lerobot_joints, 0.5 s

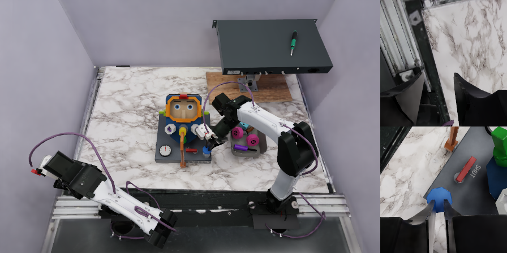R joints 33 101 78 -66 -47 -91, 215 -43 118, -41 62 -67, 83 56 1, 12. L joints 61 30 49 -69 1 -17, 70 416 178, 31 56 -77, 95 -27 19, 44. Camera -164 42 956, 49 -1 -87, -1 -100 1
{"right_j1.pos": 33.2, "right_j2.pos": 101.5, "right_j3.pos": 77.8, "right_j4.pos": -65.7, "right_j5.pos": -47.1, "right_j6.pos": -91.1, "right_grip.pos": 13, "left_j1.pos": 60.6, "left_j2.pos": 29.8, "left_j3.pos": 49.0, "left_j4.pos": -69.0, "left_j5.pos": 0.5, "left_j6.pos": -16.9, "left_grip.pos": 49}

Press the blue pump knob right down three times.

{"right_j1.pos": 33.1, "right_j2.pos": 103.5, "right_j3.pos": 73.2, "right_j4.pos": -60.0, "right_j5.pos": -46.5, "right_j6.pos": -91.1, "right_grip.pos": 13, "left_j1.pos": 60.6, "left_j2.pos": 29.8, "left_j3.pos": 49.0, "left_j4.pos": -69.0, "left_j5.pos": 0.5, "left_j6.pos": -16.9, "left_grip.pos": 49}
